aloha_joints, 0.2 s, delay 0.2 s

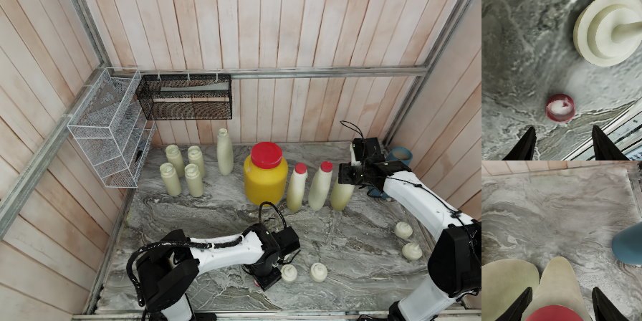R joints 13 96 79 -37 10 13, 436 -234 178, 60 -2 -80, -6 -100 -1, 62. L joints -60 92 58 -56 0 -9, 133 72 54, 0 -1 -100, -79 -62 0, 57. Camera -139 101 911, 66 4 -75, 3 -100 -3
[-1.049, 1.613, 1.014, -0.971, 0.001, -0.148, 0.61, 0.234, 1.676, 1.387, -0.641, 0.170, 0.229, 0.66]

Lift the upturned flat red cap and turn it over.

[-1.045, 1.619, 1.006, -0.958, 0.003, -0.144, 0.60, 0.250, 1.615, 1.452, -0.804, 0.177, 0.247, 0.66]
